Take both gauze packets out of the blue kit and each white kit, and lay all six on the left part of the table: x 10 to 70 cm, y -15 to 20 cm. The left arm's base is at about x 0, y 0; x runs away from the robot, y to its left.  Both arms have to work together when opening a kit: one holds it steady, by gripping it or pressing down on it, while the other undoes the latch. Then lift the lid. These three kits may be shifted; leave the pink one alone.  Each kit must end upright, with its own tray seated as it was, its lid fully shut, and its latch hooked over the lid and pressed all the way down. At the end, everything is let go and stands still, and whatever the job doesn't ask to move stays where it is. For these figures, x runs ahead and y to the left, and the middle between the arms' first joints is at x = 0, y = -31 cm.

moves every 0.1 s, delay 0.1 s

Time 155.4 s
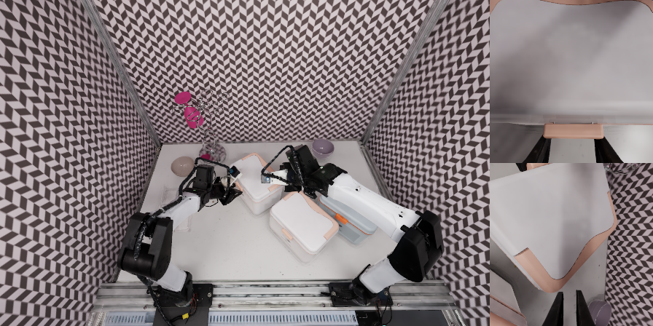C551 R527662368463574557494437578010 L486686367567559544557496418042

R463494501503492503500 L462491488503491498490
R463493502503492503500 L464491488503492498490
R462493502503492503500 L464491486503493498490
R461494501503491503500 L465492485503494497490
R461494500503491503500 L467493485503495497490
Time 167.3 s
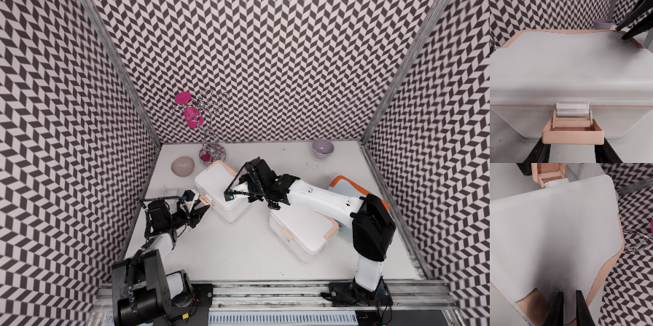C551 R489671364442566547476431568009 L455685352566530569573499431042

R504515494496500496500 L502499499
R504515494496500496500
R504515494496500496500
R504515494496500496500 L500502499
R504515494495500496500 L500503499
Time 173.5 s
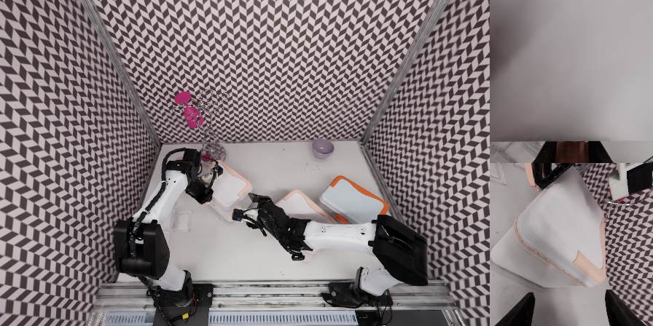C551 R498674347447539576527423558065 L457681355520596518573498431030

R498437513512507521500
R497442512511506519500
R496453510509504516500
R495467507506502512500
R496480505504501508500
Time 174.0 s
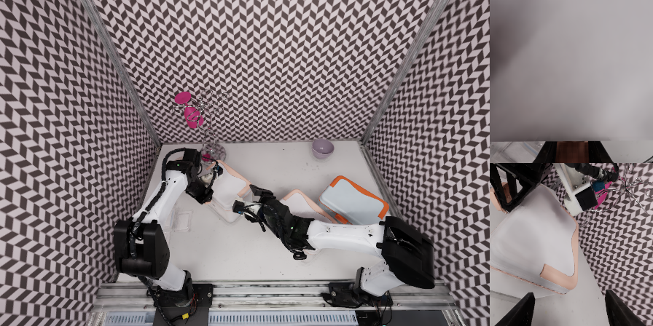C551 R498662350448525581540423550065 L457681355520596518573498431030

R497490502502500504500
R498495501
hold
hold
R499502499
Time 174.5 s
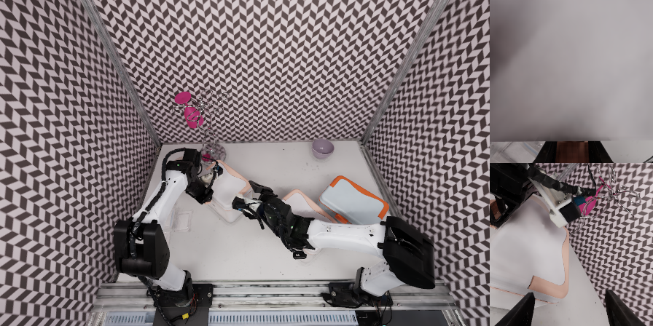C551 R497658350447520582545424547065 L457681355520596518573498431030

R499502499
R499502499
R499502500
R500502500
R500502500
R499503499
R499503499
R499503499
R500503500
R500502500
R500502500 L500496499
R499502500 L500491499501500499500
R499502500 L501480500502500498500
R498501500 L502469501504500497500
R498501501 L504458504505500495500
R498501501 L505451509508500495500
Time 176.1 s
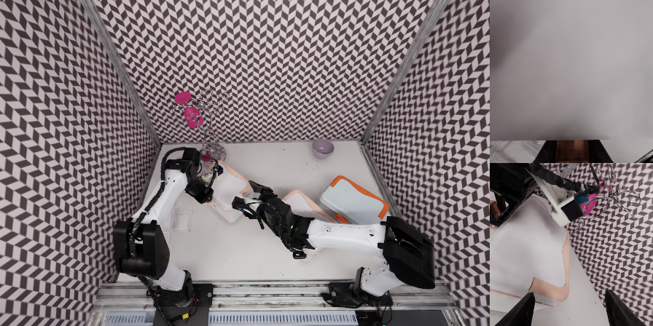C551 R497658351447520582545424547065 L458678354522596517572495431031

R498502501 L507448513509500495500
R498504501 L507452514509499495500
R498504501 L505464512508499497500
R498505501 L505472511506499498500
R498505501 L504477512505498499500
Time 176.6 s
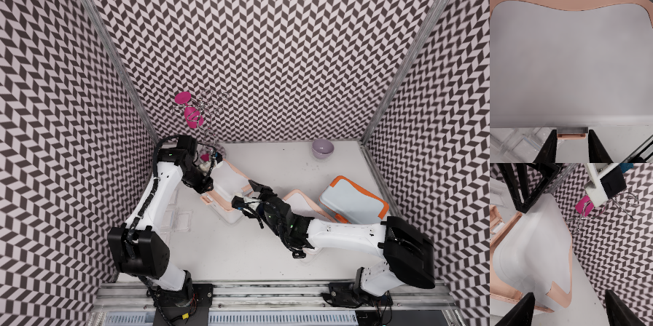C551 R497657351447520582545424547065 L461664357529593523571495430031

R499504501 L505475513506498499500
L505475513506498499500
L504478512507498499500
L504480512507498499500
L501485510505497501500
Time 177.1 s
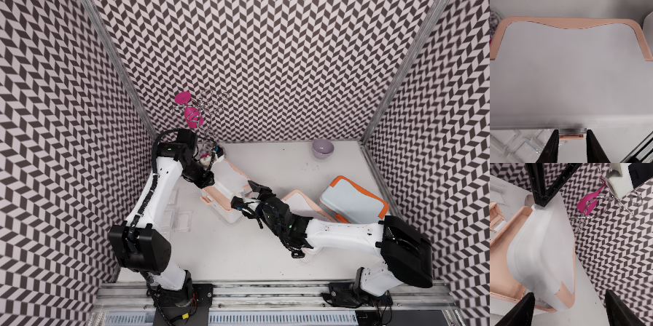C551 R496658351447521582544424548065 L464658360533591525571494429027

L499489508503497502500
L498489508503497503500
L500500500500500500500
L500500500500500500500
L498502500
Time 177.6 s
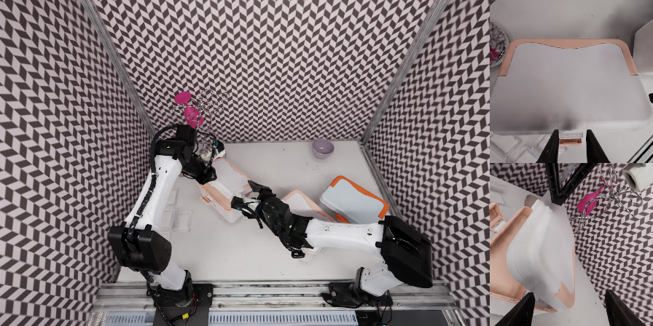C551 R496658351447520582544424548065 L466654362538588528569493428027

L495501501501499503500
L493502502501498504500
L493502502501498505500
L492502502501498505500
L492502502501498506500
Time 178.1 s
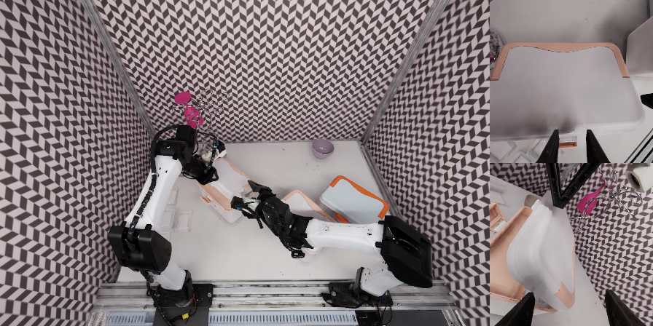C551 R496658351447521582544424548065 L468654361541587527568490428027

R498506495506501495500 L490501501500496506514
R497512490512501489500 L489500500500494505500
R496517486517502485500 L489498498500493504496
R499521483519503482500 L490496497499492503491
R493514500515504487500 L491495495499492502500
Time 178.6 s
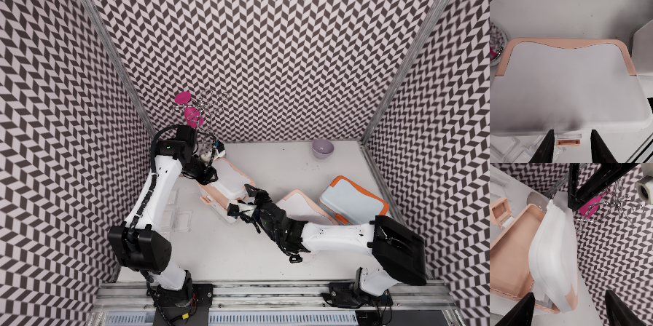C551 R493662348448518583535416541065 L466655362537589528571492430033

R486504517510504493500 L491494494500492502500
R483495525506504498500 L491493494500492502500
R485488522505503502500 L491493493500492502506
R492489517503503503500 L490494493499491501506
R497495509502502501484 L489495493498491501506
